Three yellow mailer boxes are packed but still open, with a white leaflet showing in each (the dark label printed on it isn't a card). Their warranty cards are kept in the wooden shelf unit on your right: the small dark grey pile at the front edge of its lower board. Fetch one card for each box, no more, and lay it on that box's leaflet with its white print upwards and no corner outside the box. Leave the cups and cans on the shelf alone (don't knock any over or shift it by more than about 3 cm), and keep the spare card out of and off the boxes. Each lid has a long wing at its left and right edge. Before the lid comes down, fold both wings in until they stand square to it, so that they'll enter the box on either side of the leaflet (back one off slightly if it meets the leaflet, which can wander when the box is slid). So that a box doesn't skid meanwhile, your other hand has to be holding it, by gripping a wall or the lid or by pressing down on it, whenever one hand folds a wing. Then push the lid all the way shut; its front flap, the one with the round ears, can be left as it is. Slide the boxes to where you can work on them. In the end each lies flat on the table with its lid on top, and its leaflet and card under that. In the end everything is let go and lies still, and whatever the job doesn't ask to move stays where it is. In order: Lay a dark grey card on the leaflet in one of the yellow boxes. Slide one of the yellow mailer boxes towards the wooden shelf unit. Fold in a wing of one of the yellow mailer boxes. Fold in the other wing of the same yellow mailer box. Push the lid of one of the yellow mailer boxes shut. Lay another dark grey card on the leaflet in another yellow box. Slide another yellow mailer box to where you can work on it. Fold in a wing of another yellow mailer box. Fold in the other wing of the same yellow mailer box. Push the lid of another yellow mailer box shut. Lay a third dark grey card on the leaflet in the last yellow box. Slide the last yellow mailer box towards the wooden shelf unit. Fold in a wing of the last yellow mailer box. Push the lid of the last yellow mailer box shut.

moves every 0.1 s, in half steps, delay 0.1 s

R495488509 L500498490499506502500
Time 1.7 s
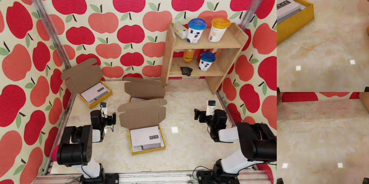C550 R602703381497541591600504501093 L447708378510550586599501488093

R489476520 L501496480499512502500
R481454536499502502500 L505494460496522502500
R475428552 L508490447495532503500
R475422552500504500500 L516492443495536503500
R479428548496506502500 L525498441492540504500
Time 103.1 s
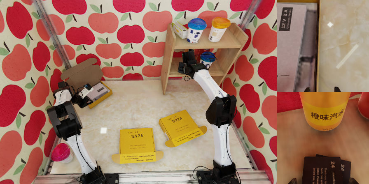C550 R580665440522560577596498474061 L417701398546576547571501429026

L502514510502504488500
L505516507500504490507
L508516506500504490507
L510516503499504489500
L512514502499504489500
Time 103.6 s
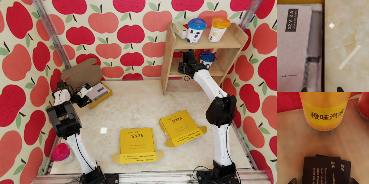C550 R580665440522560577596498474061 L415701400546575548570503429032

L512514502497502487500
L514514499497502487500
L514516499497502487500
L514516496497502487500
L511516496496502489500
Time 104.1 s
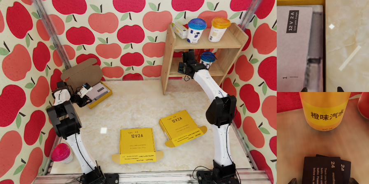C550 R580665440522560577596498474061 L415701400547574548569503428032

L508508496498502493500
L505504497
L504498498
hold
hold
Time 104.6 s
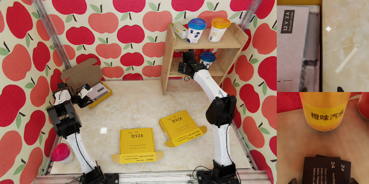C550 R580665440522559577596498474061 L416703400550572548569500428032

hold
R499502502 L500504500
R499506502 L500508503
R499510504 L504522508
R499514504 L507532511
R499518504 L508538512
R500522503 L510540510
R500526500 L509536508
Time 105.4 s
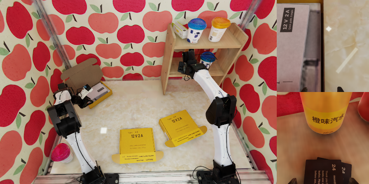C550 R580664441522558578596499474061 L416706401550572548569500427032

R500528500 L511532509
R501530498 L511532509
R501528498 L511532509
R501530498 L511530506
R503532497 L511528506
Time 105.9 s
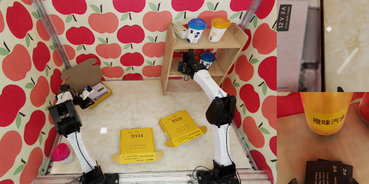C550 R580665442522557579596499474061 L417709402550572548568501427032

R501532496494500498500 L509524505
R501526496 L507520504
R501512498 L506518502
R501504498 L504518501
R500506497 L506518499496496499500
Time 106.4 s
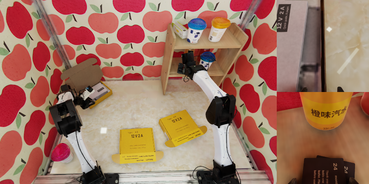C550 R580668441522559578596498474061 L417710403550572548568501427032

R500506497 L506518499496496499500
R500504497 L506516499
L502510501
L499504502
L496502499
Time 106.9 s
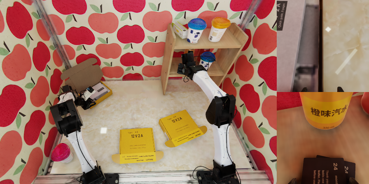C550 R580668441523559578596498474061 L418712403551572548569499428032

L496502499
hold
hold
hold
hold
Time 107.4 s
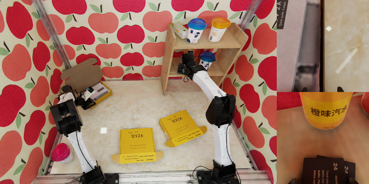C550 R580668441523559578596498474061 L418712403550572548570500428032

R500502497 L500500500500500500468
R500504497 L500498500500500500468
R500504497 L500498500500500500488
R500504497
R500504497497500500487
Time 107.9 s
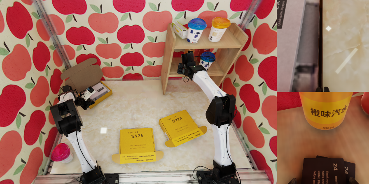C550 R580668442523558578596498473061 L418712403550572548569500428003

R500504497497500500487
R497504497499498502493
R494504498
R494504498
R494504498
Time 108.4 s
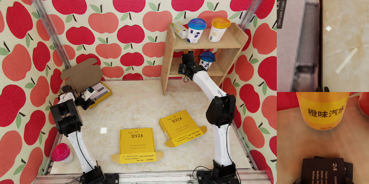C550 R581668441524558578596497472051 L418712403550572548569500428003

R496504499
R496504499
R497498495
R495492493
R496486492
R497482487
R499476486
R499472486
R501468486
R501464486
R502464488
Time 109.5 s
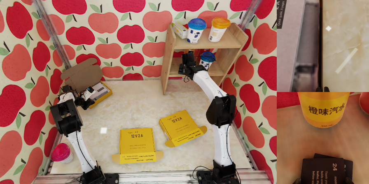C550 R580668441523560577596497473051 L418712403550572548569500428003

R502464491
R504464493
R502464494
R501464496
R503464497
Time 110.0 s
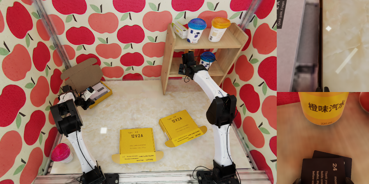C550 R580668440523561576596497474051 L418712403550572548569500428003

R501466498506502499500
R502466501507502501500
R501468506510502500500
R501474506509502502500
R501480506507502501500
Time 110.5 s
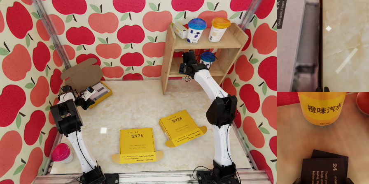C550 R581666438523562575596496474051 L418712403550572548569500428003

R501486506507502501500
R501490506506502499500
R499494504
hold
hold
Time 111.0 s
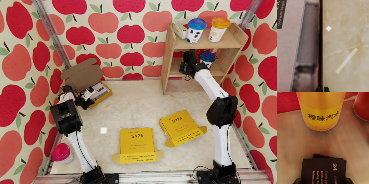C550 R581664439523560577596497473051 L418712403550572548569500428003

hold
R499504502
R500504500
R500504500
R500504500
R500504500
R500504500
R500504500
R500504500
R498504490 L504476508508504499498
R495504481 L507452516517508498498
R488506454 L515428523524512499498
R482498436 L521406528534516500498
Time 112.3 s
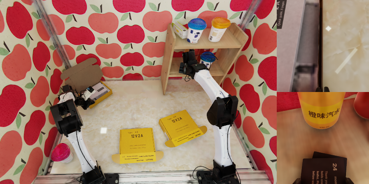C550 R580665437524560577596497473051 L418712403550573547570499428003

R475488423503500503500 L527410524534518500498
R473480423506500505500 L533414519534518500498
R466482428505500504500 L541416513534520500498
R461488434503498503500 L547422505533522498498
R450496441502496504500 L551430501533522498498
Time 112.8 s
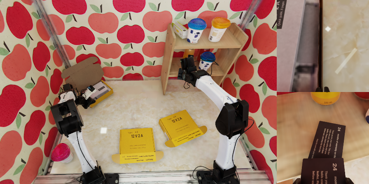C550 R574662422521560577597498475051 L421709403551572547569499427003

R442504442499492504500 L554436500533524498498
R437508448499486504500 L557436500534524497498
R433512453499480504500 L554434503535526498498
R431522458500474503500 L554432503535526498498
R425530465499466504500 L554432503537526496498
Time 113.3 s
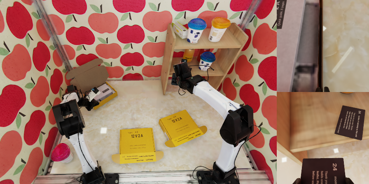C550 R561661411513559579599500484051 L428710398553573543565497424003

R419538472499458504500 L556432502537524496498
R414542479500450503500 L558434501537524496498
R410546483502444501500 L557436503535524495498
R408548486502440501500 L556436504535524495498
R405546489503438503500 L554438503535524495498
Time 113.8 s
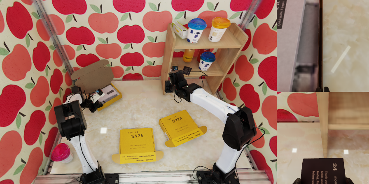C550 R547669405492560579600503507051 L436709394555573541561498421003

R405550492503438503500 L557438500535524495498
R403560492504438501500 L557438500534526494498
R401574494501436498500 L558438501535526492498
R401588494498436496500 L557440500535526492498
R404592491497438495500 L558442496533524491498
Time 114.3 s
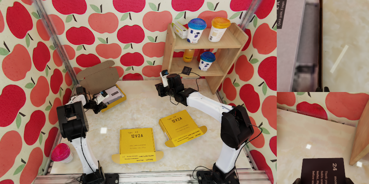C550 R532675405466557575592504539051 L443709391558572538556498417003

R404586488498440496500 L558442499533524491498
R401578486500440497500 L558440501535524492498
R399568487501442498500 L558440501533524491498
R399558487503444500500 L558442499533524491498
R403554485503448500500 L558444499532524490498
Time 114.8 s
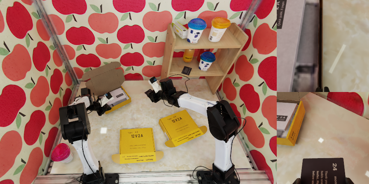C550 R516689403446559560576504565051 L451709387560572534551499414003

R409556482503450500500 L558446496532522490498
R420554481501458498500 L559446497532522490498
R433552481500464497500 L559444497530522489498
R443546481500468497500 L558444499530522489498
R447544482497470497500 L557444500530522489498
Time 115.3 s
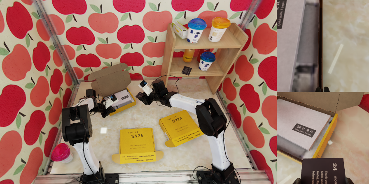C550 R501694402434557548560502580051 L459709383562572531545499411003

R457546483495474496500 L558446496529522487498
R464550481494478495500 L558448496529520487498
R474552478492482494500 L558448496529520487498
R475552480491482495500 L558448496527520486498
R477550481491484495500 L558448499527520486498
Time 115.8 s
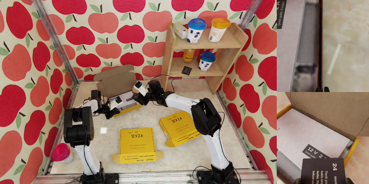C550 R494695401429556543552500585051 L467708379564572528540500408003

R476550482491484495500 L559448497527520486498
R480550481491484495500 L558450496527520486498
R480550481491484495500 L556448494527520486498
R487548481491486495500 L551448498527520486498
R490546484492488494500 L547450500527518486498
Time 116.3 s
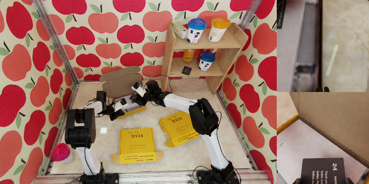C550 R491696400428556540549500587051 L475708376566571524535499406003

R494544485491490495500 L542450503527518486498
R493544486491490495500 L537452505527516486498
R493544486491490495500 L526466503522512489498
R493544486491490495500 L517480501516508493498
R496540486493492496500 L508490499514506496498
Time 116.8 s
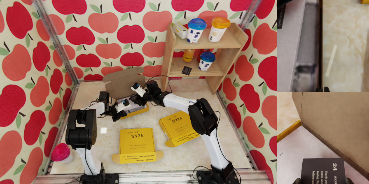C550 R491698400427557539547500588051 L478708374567571522533499406003

R499526489495494496500 L507494501513506497498
R498508493 L505496504514506499498
R500502497 L506490508515508497498
L508490506515508497498
L506494505513508497498
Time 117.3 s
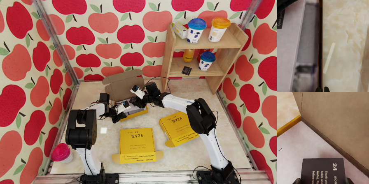C550 R490702398427559534544502590051 L477711372565573521535496406003

L505500504511508499498
L502506501508506499498
L501510498507506501498
L501510498507506501498
L501510498507506501498
L501510498507506501498
L501510498507506501498
L501510498507506501498
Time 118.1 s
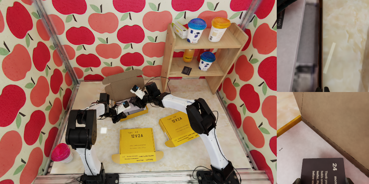C550 R490702398427559534544502590051 L477711372565573522535497406003

L501510498507506501498
L501508498504504501498
L503504497
L503502497
L503502497
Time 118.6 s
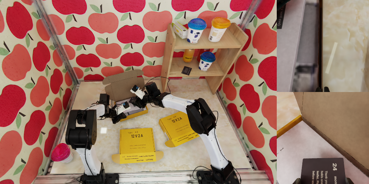C550 R490702398427559534544502590051 L477712373564573523534500406003

L503500497
L503500497
L503500497
L503500497
L503500497
L503500497
L503500497
L503500497
L503500497
L503500497
L503500497
L503500497
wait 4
R497506500
R494510501
R487522503
R481534505
R473540504
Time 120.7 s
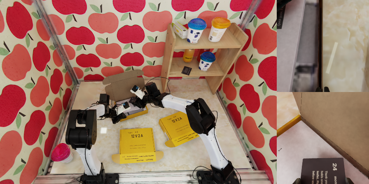C550 R490704399427559535544502590051 L477712373564573523533500406003

R469532506
R470512509
R472508508
R481508505
R486506501
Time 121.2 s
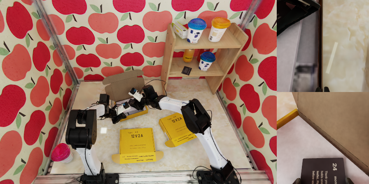C550 R487710400428559535544501590051 L477712373564573523533500406003

R488506498497498500519
R490506500497498500519
R490506497497498500511
R491506495
R492508494
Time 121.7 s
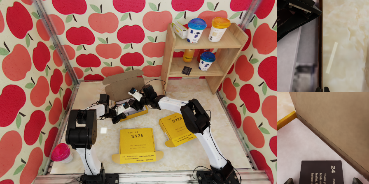C550 R486710401427559536544500590069 L477712373564573523533500406003

R494506492
R499500492
R500492490
R509474489496500502500
R515456489
R531438494494508508500
R547422502493516515500
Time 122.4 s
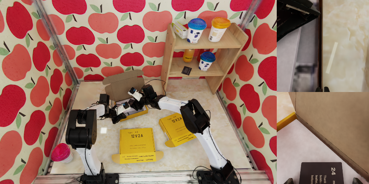C550 R486710401427559536544501590069 L477712373564573523533500406003

R564410519491526526500
R572398538495532537500 L497498503
R583394560500536547500 L497498503
R585396567505536551500 L497498503
R578404569508532556500
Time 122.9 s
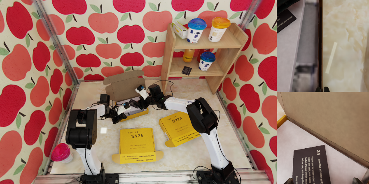C550 R495706401427556539555514582069 L478712372565573522533500405003

R568408569510526560500
R552414572511518566500
R542424578512510567500
R519450581509502567500
R503476578505496563500
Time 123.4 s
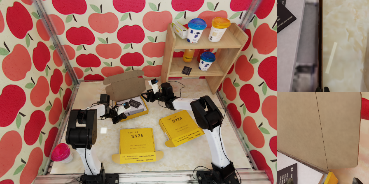C550 R508700415421531553561536570069 L478712372565573522533500405003

R481470564506492556500
R469450550509492549500
R477434531512494536500
R480434518514496524500
R482444506511498515500
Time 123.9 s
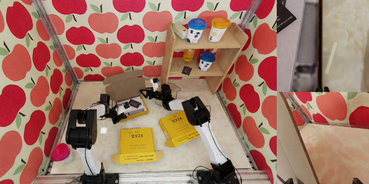C550 R504704426415510551548553570069 L478712372565573522533499406003

R477458502510500510500
R476470498508500509500
R485478503508502506500
R492478506506504505500
R495474512507506504500
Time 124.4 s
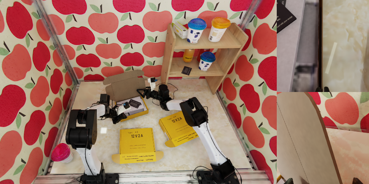C550 R499702424413506548543554572069 L478712372565573522533499406003

R494470513509506505500
R493474512507506504500
R497480510506506502500
R501484511506506502500
R507482514506506502500
